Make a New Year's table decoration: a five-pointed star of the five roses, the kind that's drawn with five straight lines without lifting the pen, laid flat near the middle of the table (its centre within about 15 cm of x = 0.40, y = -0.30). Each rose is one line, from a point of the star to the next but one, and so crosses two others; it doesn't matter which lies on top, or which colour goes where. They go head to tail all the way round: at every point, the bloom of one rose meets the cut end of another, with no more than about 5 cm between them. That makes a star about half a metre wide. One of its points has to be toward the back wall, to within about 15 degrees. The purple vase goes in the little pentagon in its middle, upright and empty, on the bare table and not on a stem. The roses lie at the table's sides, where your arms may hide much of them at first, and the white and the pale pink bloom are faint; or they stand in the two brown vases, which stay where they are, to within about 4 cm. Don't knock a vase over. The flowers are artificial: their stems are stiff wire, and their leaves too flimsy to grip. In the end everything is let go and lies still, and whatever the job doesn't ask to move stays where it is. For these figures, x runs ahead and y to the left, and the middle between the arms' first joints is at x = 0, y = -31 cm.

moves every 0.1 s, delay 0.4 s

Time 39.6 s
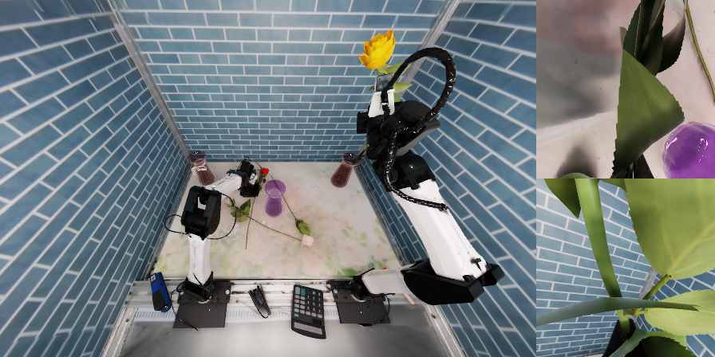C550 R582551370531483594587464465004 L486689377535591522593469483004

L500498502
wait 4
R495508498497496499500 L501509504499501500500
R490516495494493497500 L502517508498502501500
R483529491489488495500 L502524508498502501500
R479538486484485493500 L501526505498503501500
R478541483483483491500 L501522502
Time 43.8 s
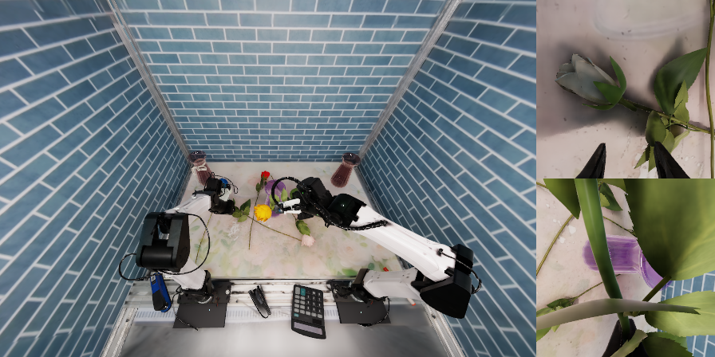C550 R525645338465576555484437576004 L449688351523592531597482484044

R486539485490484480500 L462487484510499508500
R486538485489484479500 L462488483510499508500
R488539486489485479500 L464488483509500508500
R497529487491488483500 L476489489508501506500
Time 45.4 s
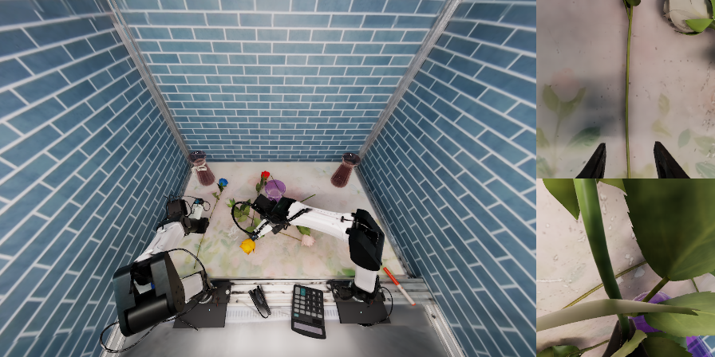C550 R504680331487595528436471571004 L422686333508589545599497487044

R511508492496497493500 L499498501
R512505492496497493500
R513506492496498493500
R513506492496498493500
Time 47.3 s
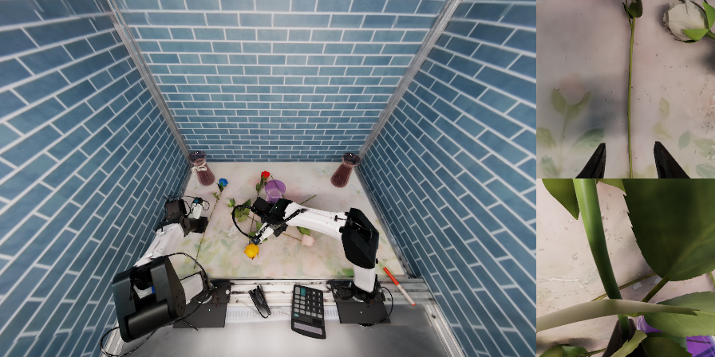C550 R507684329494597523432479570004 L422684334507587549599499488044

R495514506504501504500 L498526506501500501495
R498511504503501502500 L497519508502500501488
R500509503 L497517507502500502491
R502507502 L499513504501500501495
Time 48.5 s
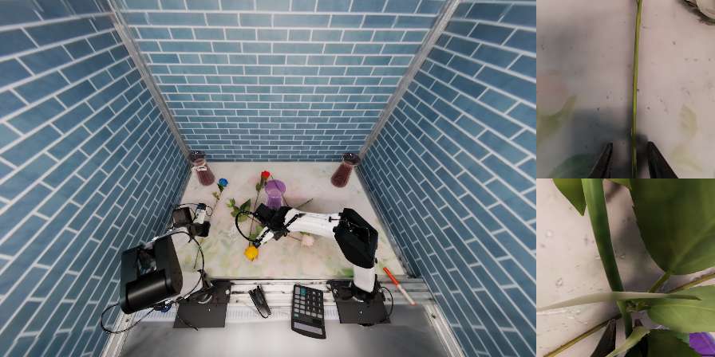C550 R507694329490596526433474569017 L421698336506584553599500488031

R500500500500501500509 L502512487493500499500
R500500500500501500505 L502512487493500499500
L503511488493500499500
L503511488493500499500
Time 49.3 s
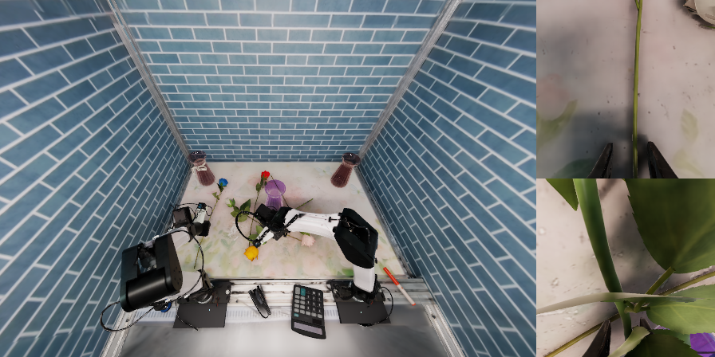C550 R507694330490596527433473570026 L421698337506584554599500488031

R504453496 L504512486493500498500
R510450496500503503500 L504512486493500498500
R519455495499507503500 L505512487493500498500
R534469494497512502500 L505512487493500498500
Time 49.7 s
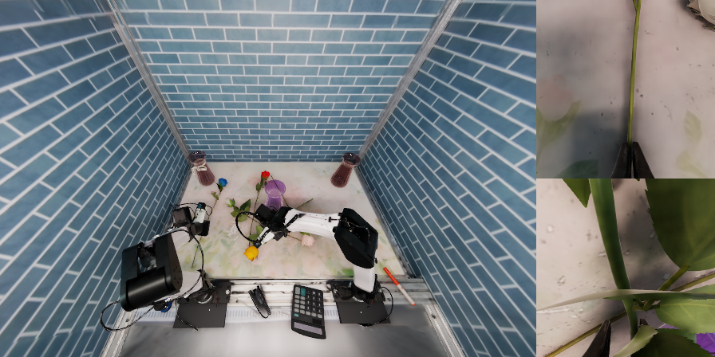C550 R508693329493596525433476570026 L420698337505584555599501488004

R543480495496516502500 L505511487493500498500
R550487497494518501500 L504498486493500498500
R549488498494519502500 L504483487493500498500
R542487500495518503500 L504469487493500498500
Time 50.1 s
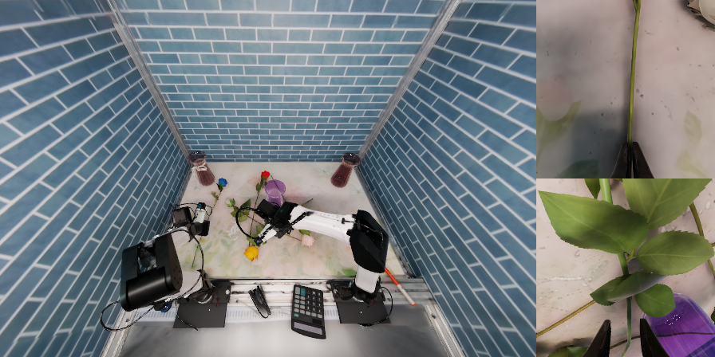C550 R511681328491596527437474573026 L420698337505584555599501488004

R539486499495516503500 L502455493496500500500
R530487498495513503500 L498450503
R533487498495514503500 L497460507503500502500
R537488498494515503500 L497474507504500502500
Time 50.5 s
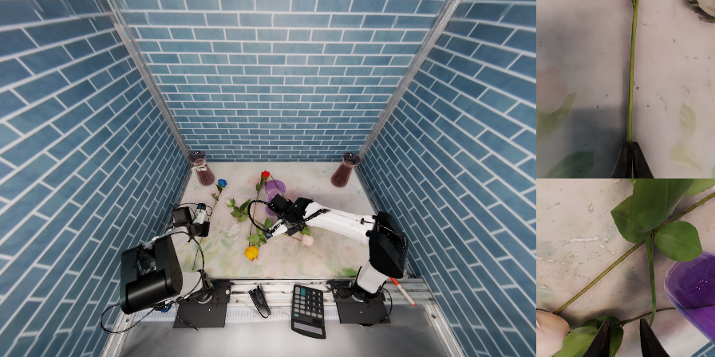C550 R527679330496597524453477585026 L422697333508588547599497489004

R544487499494517503518 L497482507504500502500
R545486499494518503518 L496481511506501503500
R544487497494518503509 L495480514508501503500
R544489495493517503500 L494479516509501503500
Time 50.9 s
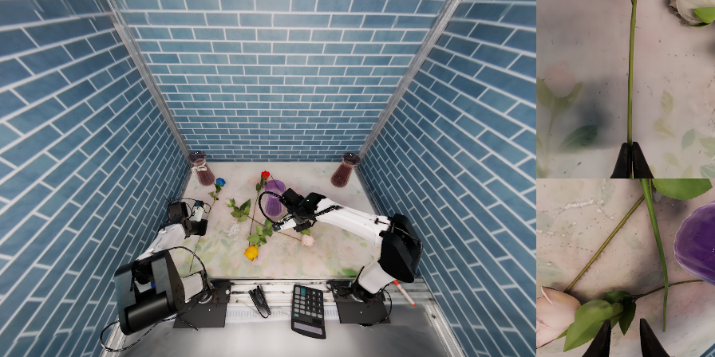C550 R537676332498598521468479592026 L423689331509590543599496489004

R544490494493517503500 L494480515508500503500
R544490494493517503500 L496484513507501502500
R542490494493517503500 L498491508504501501500
R541489494493517503500 L499497504
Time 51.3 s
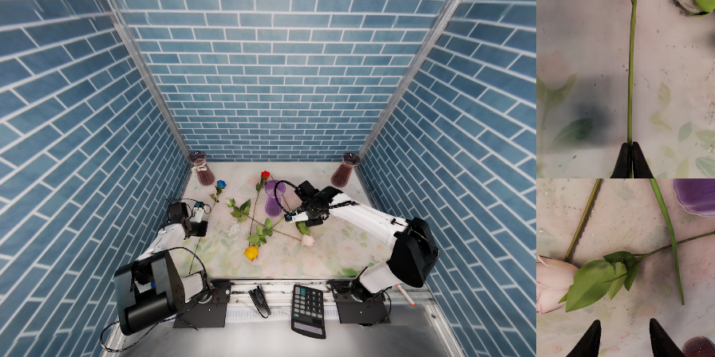C550 R550673334500598519486482597043 L423689330509590542599495489004

R541489494493517503500 L501499503
R540486496494517504500 L501499503
R539483498495516504500 L501499502
R535482500496515505500
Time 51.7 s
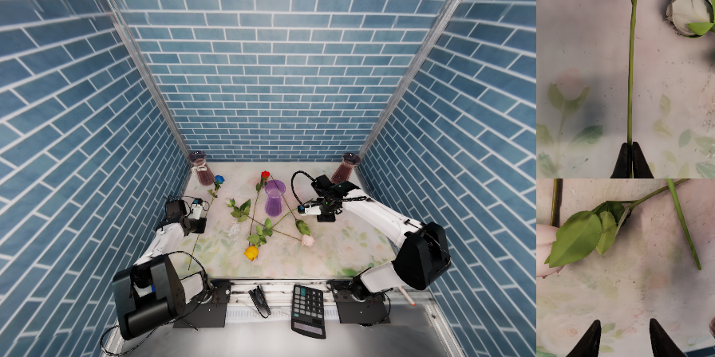C550 R567671336503599513509487599043 L422685333507588547599498489004

R523486498497510504500
R518489496496508504500
R515492496495506504500
R516492498496506504500
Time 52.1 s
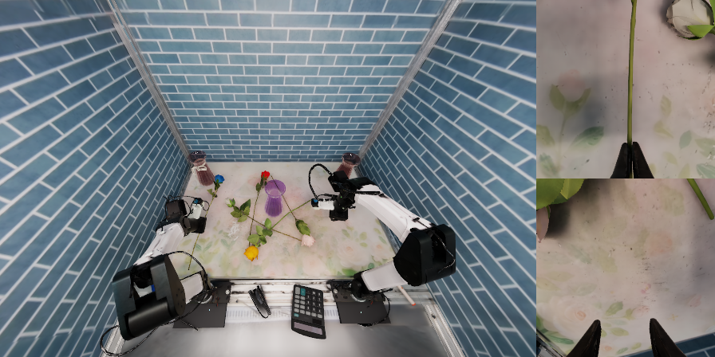C550 R580669337504600507528492596043 L421685334507588548599498489004

R515493498496506503500
R508494496497503503500
R505494496497502503500
R504494497497501503500
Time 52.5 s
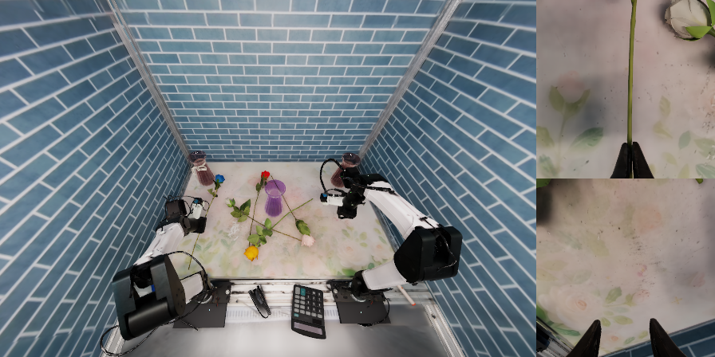C550 R590667338503600505541495591043 L422685334507588548599498488004

R505494498497502503500
R506495498498502504500
R506495497498502504500
R506494497498502504500
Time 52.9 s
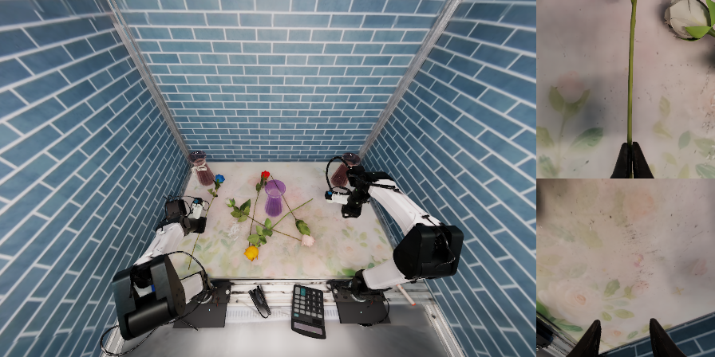C550 R593666338503600503546496589043 L422685334507587548599498488004

R502494497498500503500
R498495497498499503500
R496496496498498503500
R496496497498498503500
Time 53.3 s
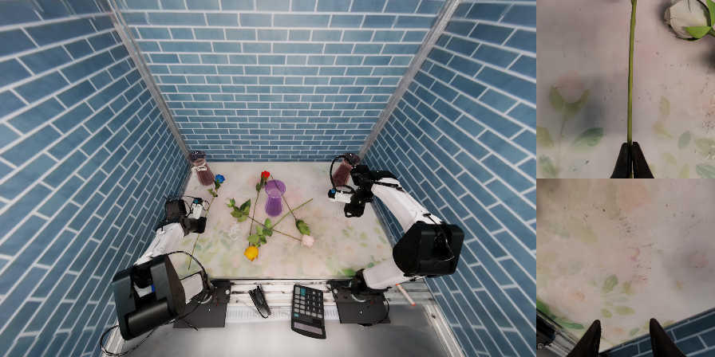C550 R596666339502600502550497587043 L422685334507587548599498488004

R496496497499498503500
R496496497499498503500
R497497497
R498497498
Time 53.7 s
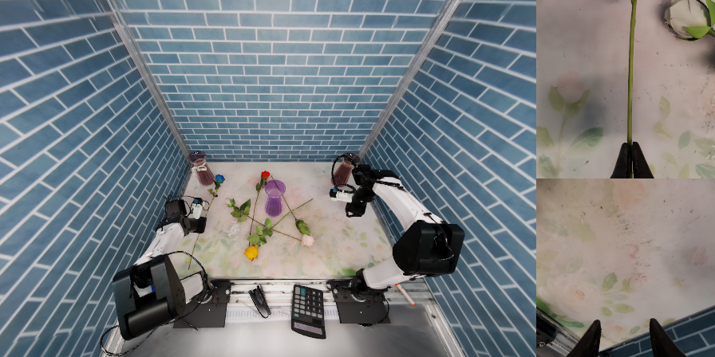C550 R597665339502600501550498586043 L422685334507587548599498488004

R499498499
hold
hold
hold
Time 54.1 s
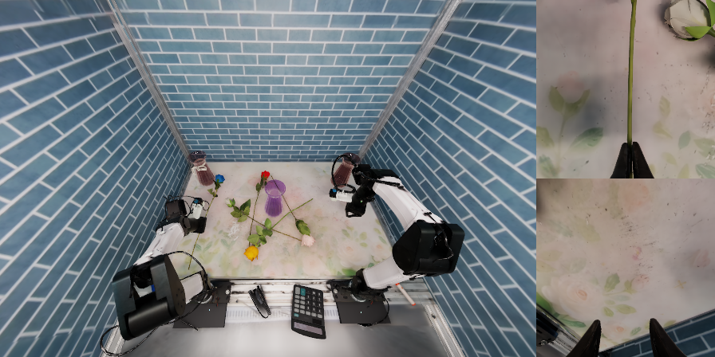C550 R596665338500600500549500587043 L422685334507587548599498488004

hold
L508499506501504500500
L517498512502509499500
L527496520503515498500
L533495524504518497500
L536495526504520496500
L538495526504521496500
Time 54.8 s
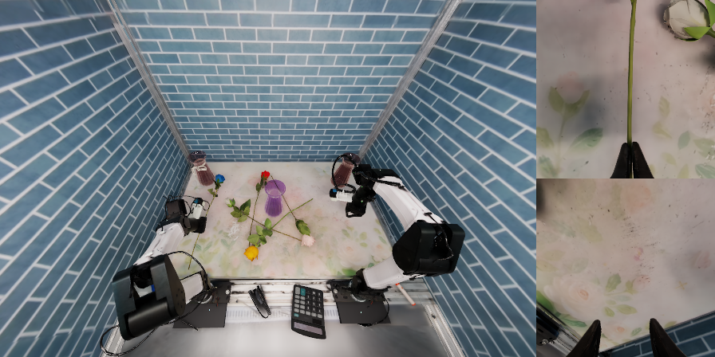C550 R596665338499600500549501587043 L423685334508587548599498487004

L539496525504521496500
L539496525503522497500
L539497524503522497500
L539498524502522497500
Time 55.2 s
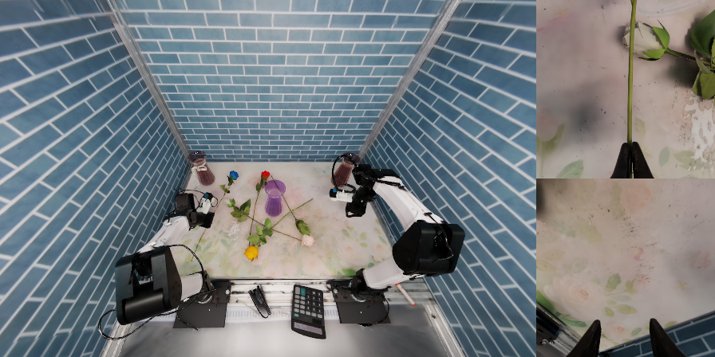C550 R596665338499600500549501587043 L434683343521585547594496466004

L539500522501522497500
L539501521499522497500
L538503520498521498500
L538504518496521498500
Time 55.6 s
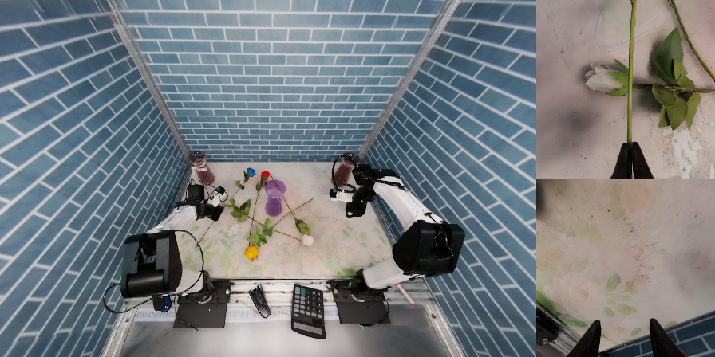C550 R596665338499600500549501587043 L446682352534583544584495446004

L537506517494520498500
L536508516493519498500
L535509515492519499500
L535510513491519500500
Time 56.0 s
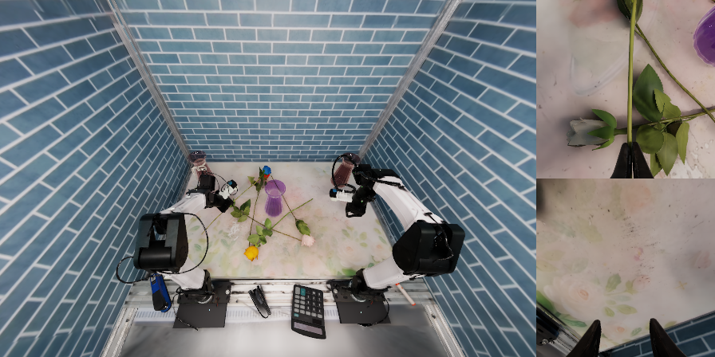C550 R596665338499600500549501587043 L458681362543582537570495429004

L535511512491519500500
L534512511490519501500
L534513507490519502500
L534514505489520503500
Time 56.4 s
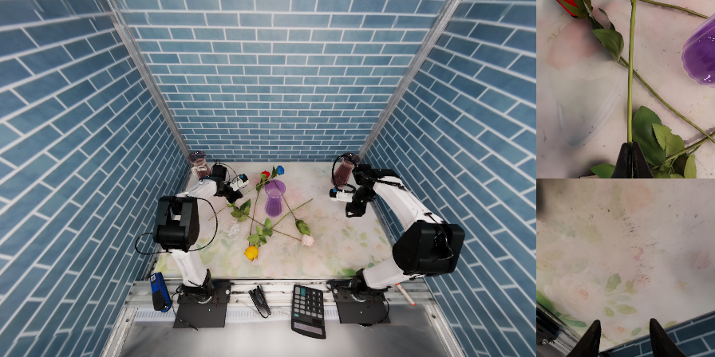C550 R596665338499600500549501587043 L469682373549583527555494417004

L535515500490522503500
L536515496491524504500
L523515486491518503500
L520517481492517504500
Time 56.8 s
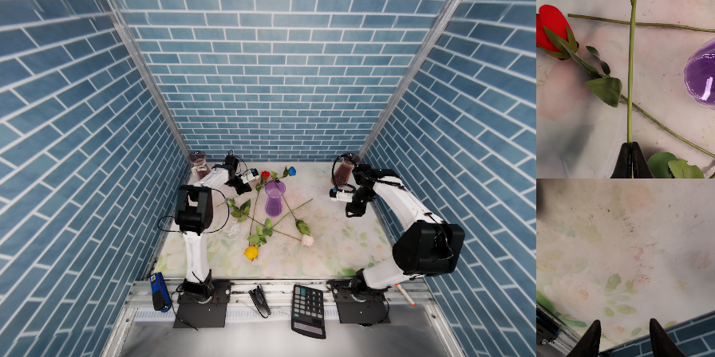C550 R596665338499600500549500587043 L480683384551584516539494408004

L517519479492516504500
L517519484494516503500
L511524484494512503500
L506526481493509503500
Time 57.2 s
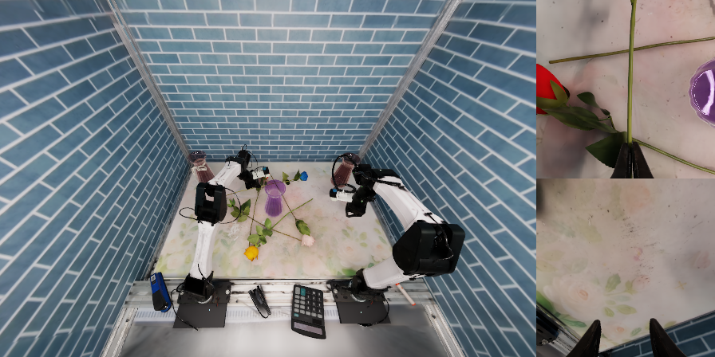C550 R596664338499600500549500587043 L491685387551586505519495402004

L502524483494506503500
L500523486494504502500
L499524486494503502500
L499526486493502502500
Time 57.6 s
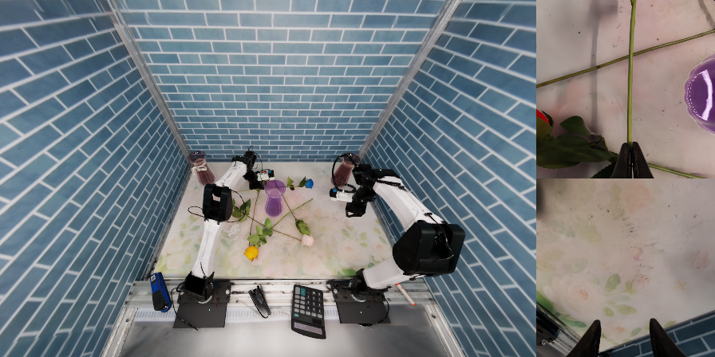C550 R596664338499600500549500587043 L496688388550586501507497400004

L499527486493501503500
L499526487493501502500
L499525487493501502500
L498522487493501502500
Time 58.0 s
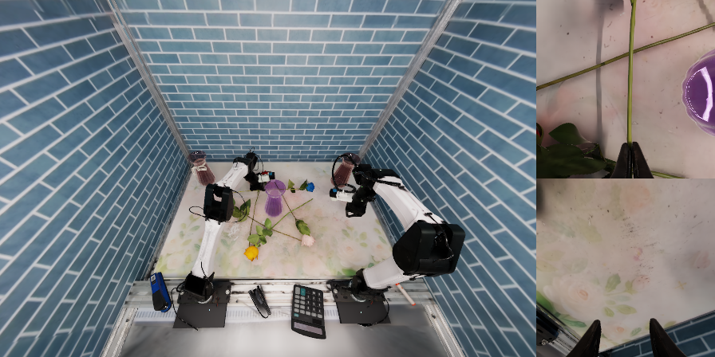C550 R596664338499600500549500587043 L496690387550587499504497400004

L498520487493501502500
L497518486493501502500
L497518486493500502500
L497518486493500502500
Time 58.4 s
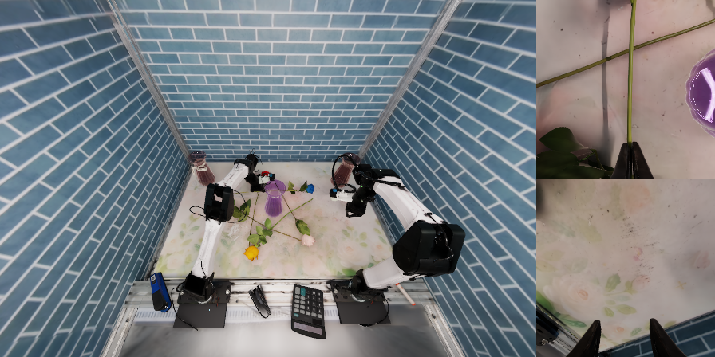C550 R596664338499600500549500587043 L497692387550587499503497400004

L498514488494500502500
L500508493496500501500
L500504495
L499503496
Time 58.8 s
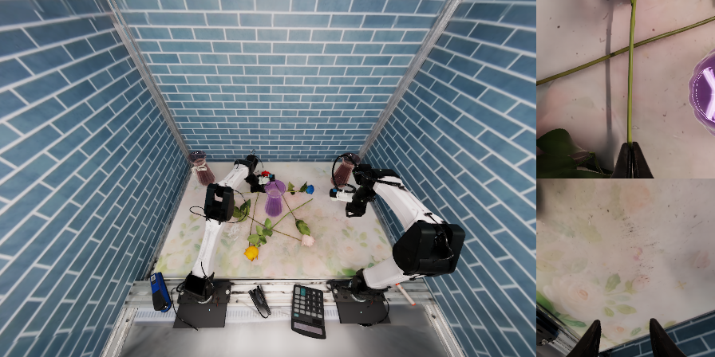C550 R596664338500600500549500587043 L497694386550587498503496400004

L499502496
L499502497
L499502498
L500501498
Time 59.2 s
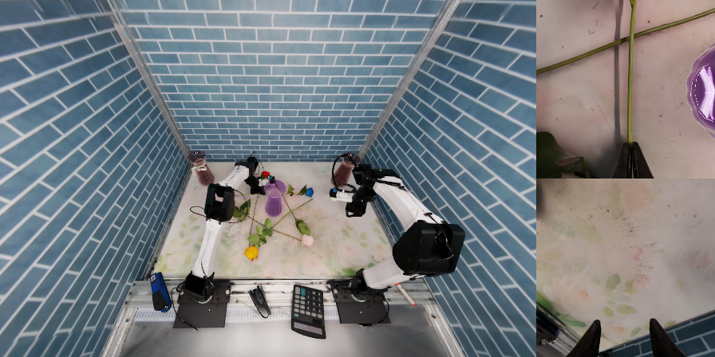C550 R596664338500600500549500587043 L496696384549587496503493400004

hold
hold
hold
hold
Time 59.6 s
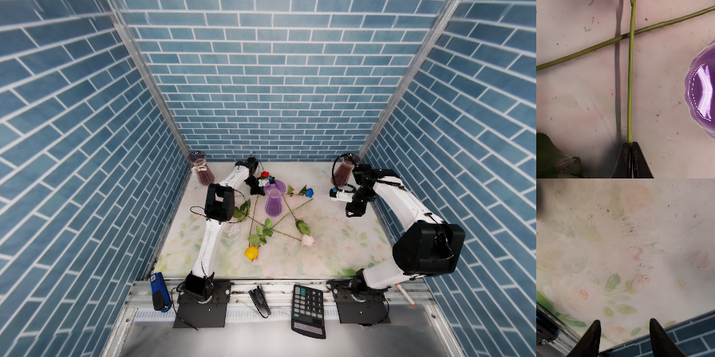C550 R596664338500600500549500587043 L496697384549587494503492400004

L500500500500500500515
L500500500500500500515
L500500501500500500509
L500498502
L501497502
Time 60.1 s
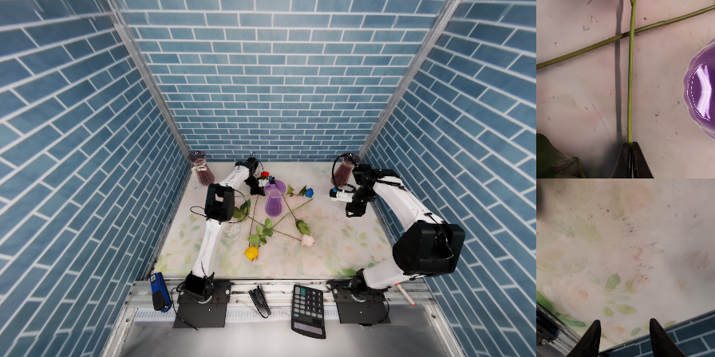C550 R596664338500600500549500587043 L496697383548587494503491400009

L501496503
L501496503502500500508
L501496503502500500508
L501496503502500500505
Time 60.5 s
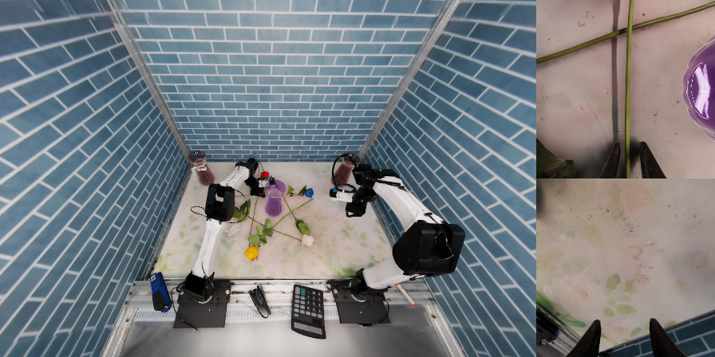C550 R596664338500600500549500587043 L496698383548587492503490401018

L500496503
L500496504
L500496504
L496483503
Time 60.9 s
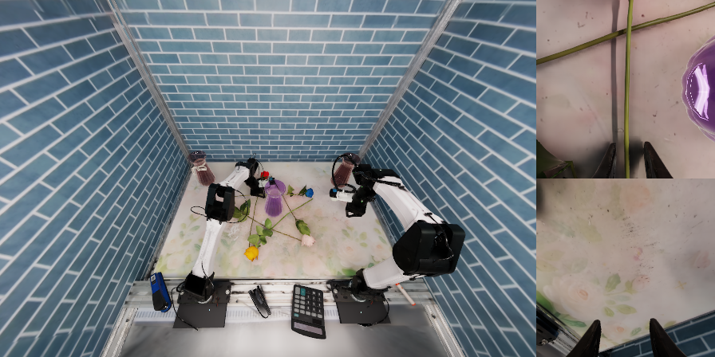C550 R596664338500600500549500587043 L496698383548587492503490401025

L492470502
L481456497500498501500
L471448492500497502500
L460454484499495504500
L453458481500493505500
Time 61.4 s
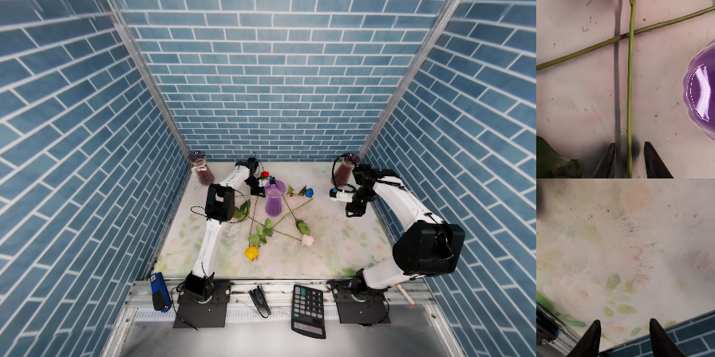C550 R596665338500600500549500587043 L497695384549587494503491400026

L452468477500492506500
L454478477500492507500
L456484480501491507500
L456485483502491507500
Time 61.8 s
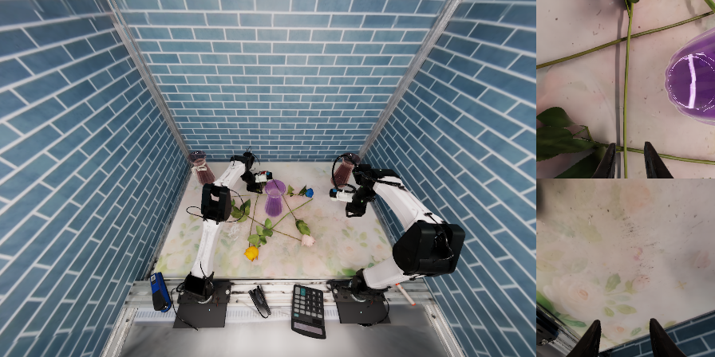C550 R596665338500600500549500587043 L490685382548588495507490401026

L455483484502490507500
L454482484503490507500
L454484482502490507500
L455486480502490507500
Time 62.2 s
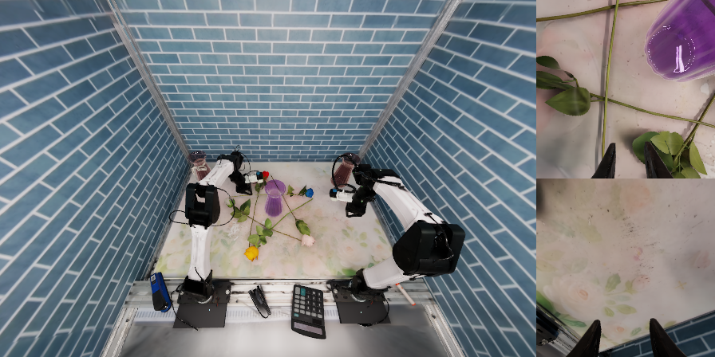C550 R596665338500600500549500587043 L475679374542591496516488402026

L455488479501490507500
L455490478501491507500
L455491478501491508500
L455492477501491508500
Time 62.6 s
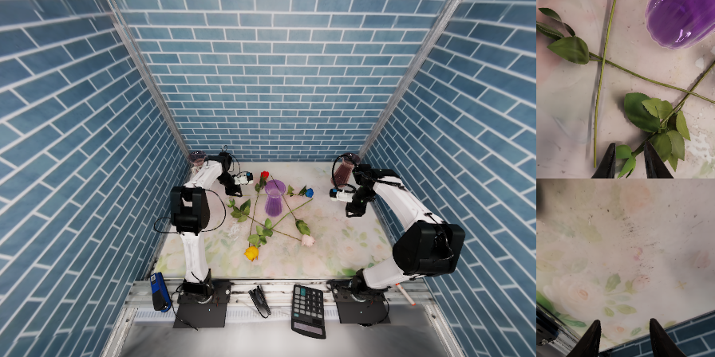C550 R596665338500600500549500587043 L464675369538593501525490404026

L455492476501492508500
L457493477501492508500
L468495483501495506500
L473496484500497506500
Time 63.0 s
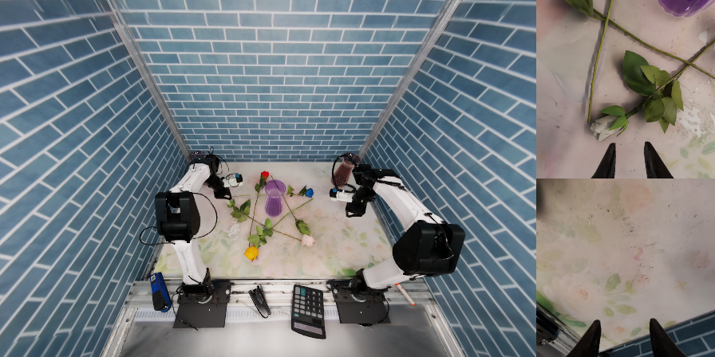C550 R596665338500600500549500587043 L451673363532595504536492407026

L476497484500498505500
L475497482500497505500
L477496483500497505500
L480496485500498504500
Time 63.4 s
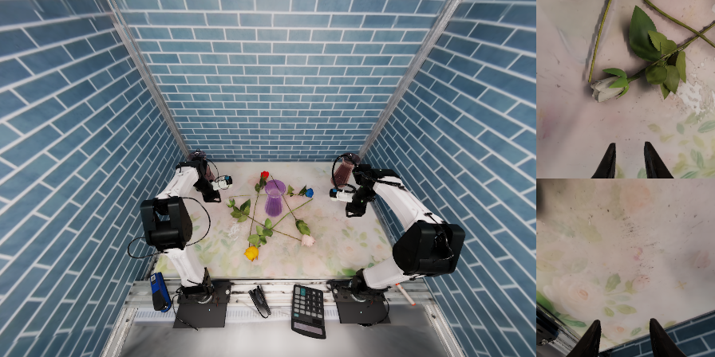C550 R596665338500600500549500587043 L439671358526596507545495411026

L484497487500499504500
L486499486499499503500
L487498486499499503500
L488498487499499503500
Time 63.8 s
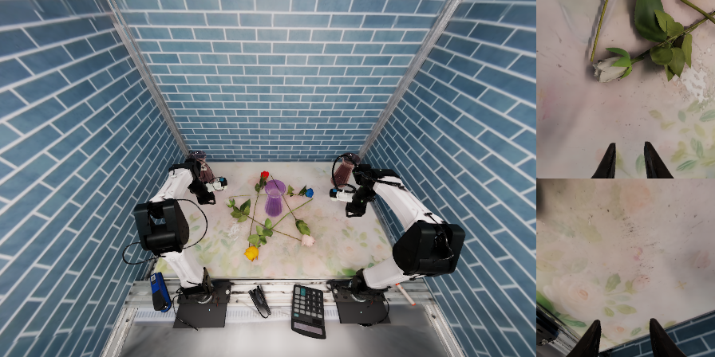C550 R596665338500600500549500587043 L433670355523597508548496413026

L488497487499499503500
L489498487499499503500
L492498487
L494498488
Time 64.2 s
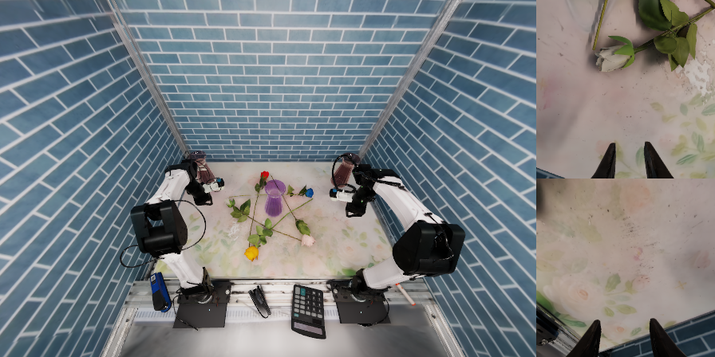C550 R596665338500600500549500587043 L429670354521597509550497414026

L496498490
L496499490
L496499490
L496499490
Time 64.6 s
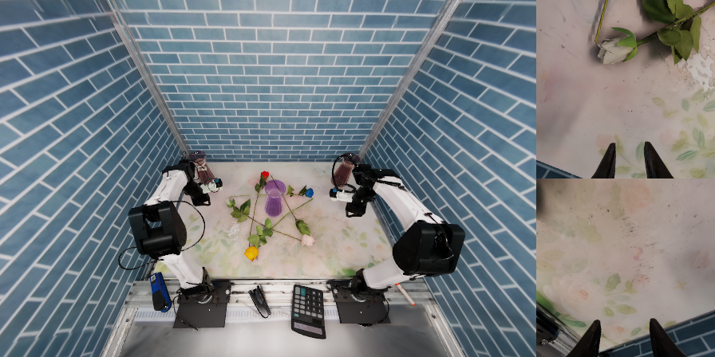C550 R596665338500600500549500587043 L427670353519598509551498414026

L497498492
L498499495
L499500497
L500501498
L500501498
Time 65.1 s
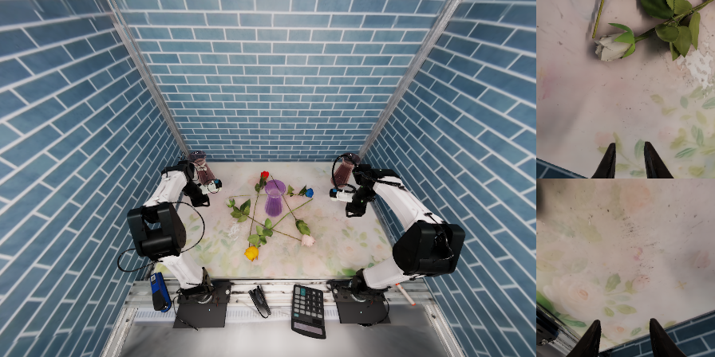C550 R596664338500600500549500587043 L427670352518598509551498414026

hold
hold
hold
hold
